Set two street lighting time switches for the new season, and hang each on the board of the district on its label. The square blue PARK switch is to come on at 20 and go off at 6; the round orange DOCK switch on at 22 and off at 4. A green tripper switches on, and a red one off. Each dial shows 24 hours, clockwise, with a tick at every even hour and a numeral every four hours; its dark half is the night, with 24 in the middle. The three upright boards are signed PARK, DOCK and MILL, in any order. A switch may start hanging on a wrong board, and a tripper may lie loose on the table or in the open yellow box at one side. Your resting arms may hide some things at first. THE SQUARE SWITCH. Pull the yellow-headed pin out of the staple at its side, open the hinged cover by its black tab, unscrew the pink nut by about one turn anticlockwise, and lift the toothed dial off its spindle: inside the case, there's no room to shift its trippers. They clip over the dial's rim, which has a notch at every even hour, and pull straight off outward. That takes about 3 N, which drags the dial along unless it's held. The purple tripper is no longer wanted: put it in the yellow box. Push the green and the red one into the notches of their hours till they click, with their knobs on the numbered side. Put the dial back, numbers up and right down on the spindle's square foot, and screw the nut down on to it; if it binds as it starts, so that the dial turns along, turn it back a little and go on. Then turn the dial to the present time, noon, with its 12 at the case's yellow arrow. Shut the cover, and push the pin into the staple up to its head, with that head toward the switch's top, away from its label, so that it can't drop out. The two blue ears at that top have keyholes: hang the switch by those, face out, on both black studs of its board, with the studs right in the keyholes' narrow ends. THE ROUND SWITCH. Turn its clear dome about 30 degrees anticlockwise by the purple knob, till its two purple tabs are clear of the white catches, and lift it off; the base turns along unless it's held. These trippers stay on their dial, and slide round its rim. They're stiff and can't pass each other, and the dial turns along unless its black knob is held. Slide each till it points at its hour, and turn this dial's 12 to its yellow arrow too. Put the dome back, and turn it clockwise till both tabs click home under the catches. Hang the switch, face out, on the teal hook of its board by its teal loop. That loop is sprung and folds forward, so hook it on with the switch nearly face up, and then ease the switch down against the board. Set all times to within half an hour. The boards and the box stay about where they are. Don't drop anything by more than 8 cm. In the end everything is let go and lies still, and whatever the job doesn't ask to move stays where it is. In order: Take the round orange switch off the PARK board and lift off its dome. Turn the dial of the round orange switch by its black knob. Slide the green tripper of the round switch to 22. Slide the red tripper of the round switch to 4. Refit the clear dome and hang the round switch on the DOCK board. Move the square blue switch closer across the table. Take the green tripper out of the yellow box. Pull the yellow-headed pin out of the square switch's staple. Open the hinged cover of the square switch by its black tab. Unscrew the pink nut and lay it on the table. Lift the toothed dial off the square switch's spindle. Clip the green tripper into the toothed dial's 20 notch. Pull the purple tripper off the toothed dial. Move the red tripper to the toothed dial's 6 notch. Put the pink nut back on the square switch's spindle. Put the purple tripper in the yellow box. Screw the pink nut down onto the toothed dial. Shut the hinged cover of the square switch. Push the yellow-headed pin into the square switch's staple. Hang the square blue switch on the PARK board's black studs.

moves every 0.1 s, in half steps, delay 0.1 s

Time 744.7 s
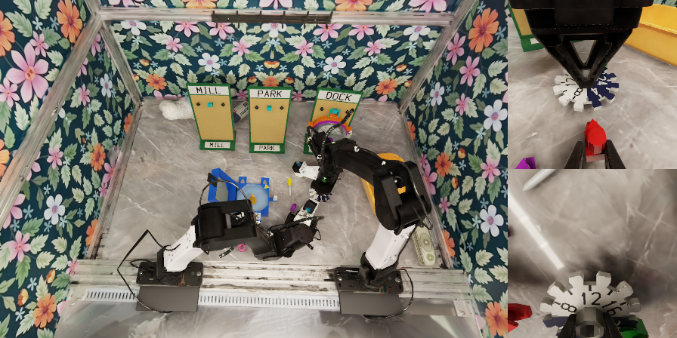C559 R559737367501600499551500586021 L550736350555531578582500442016

L500506503
hold
hold
hold
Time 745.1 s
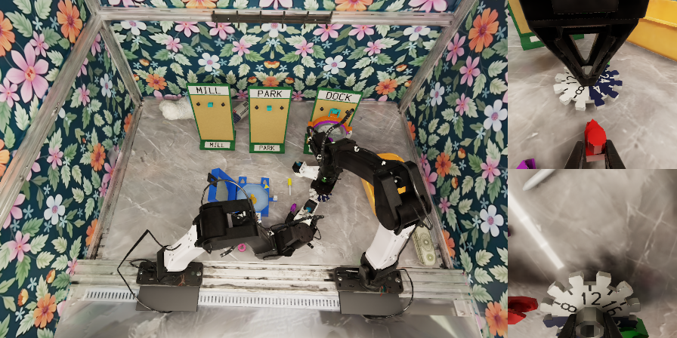C559 R559737367501600499551500586021 L550737351555532577581501442016

L503500506
L506500508
L508500512500498500500
L505502513
L503502514
L502500513
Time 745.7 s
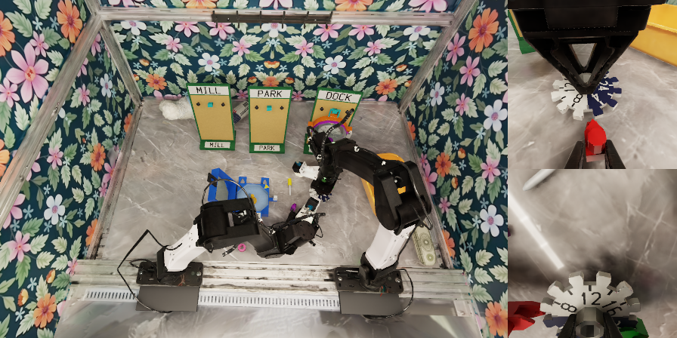C559 R559737367501600499551500586021 L552736353555531578582501442016

L503500514
L505498513
L506496511
L508494512
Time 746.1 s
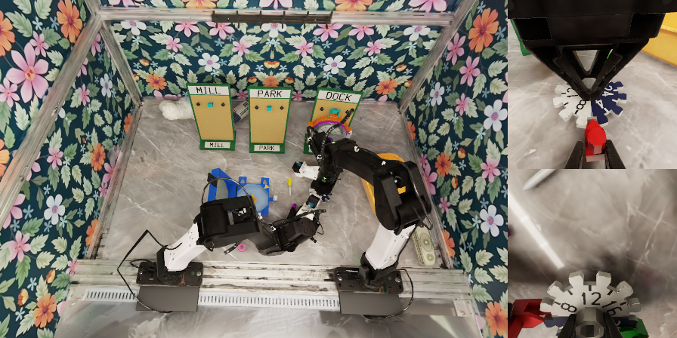C559 R559737367501600499551500586021 L552736355554532578582501443016

L506494508
L503494506
L502494504
L502494504
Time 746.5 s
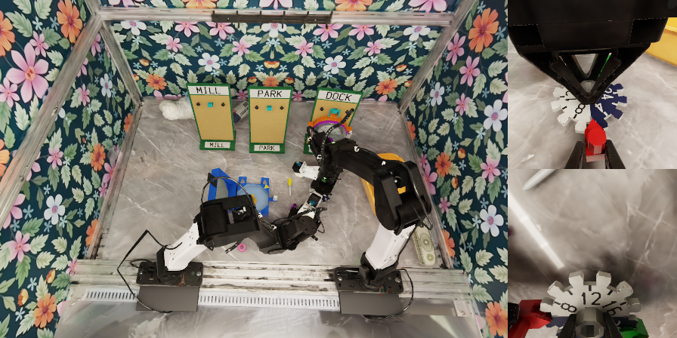C559 R559737367501600499551500586021 L553736356554533578582502442016

L502494504
L502494504
L500494503
L500494503
L500494503
L500494503
L500494503
L500494503
L500494503
L501494501
L501494501
L501494501
L501494501
L501494501
L501496501
L501494501
L501496501
L501494501
L501496501
L501496501
L501496501
L501496501
L500496500
L500496500
L500496500
R495502490496498502490 L500492508501496496500
R492506482492498503490 L501488517501494496500
R488508472489496506490 L501484523503492494500
R486512462486496506490 L500480530503492491500
R483514451480494506490 L501476534504490490500
R479516440475494507490 L502472540504490487500
